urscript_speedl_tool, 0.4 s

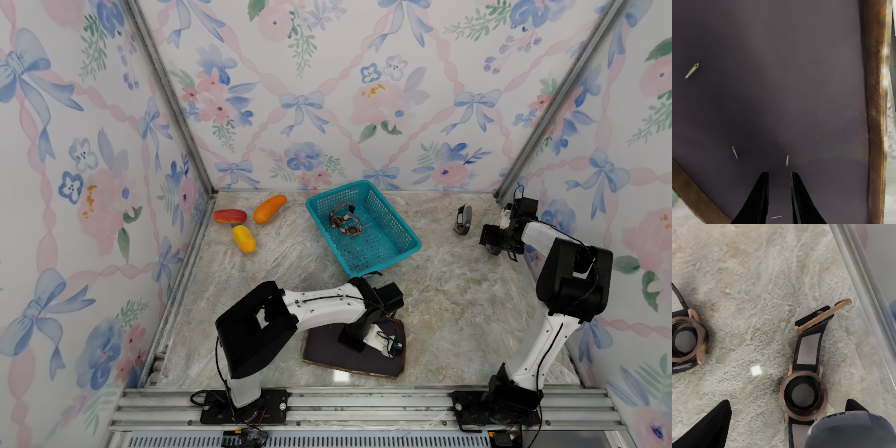R 560 818 605, 15 87 48, 95 0 -31, 82. L 71 825 277, 0 100 1, -45 1 -89, 18. Camera 871, 2 77 63, 100 -2 0

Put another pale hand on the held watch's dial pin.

speedl(in_tool([-0.017, 0.009, 0.031, 0.00, -0.01, 0.00]), a=5) # right
rq_move(51) # right
speedl(in_tool([0.000, 0.001, 0.011, 0.00, 0.00, 0.00]), a=5) # left
rq_move(203) # left
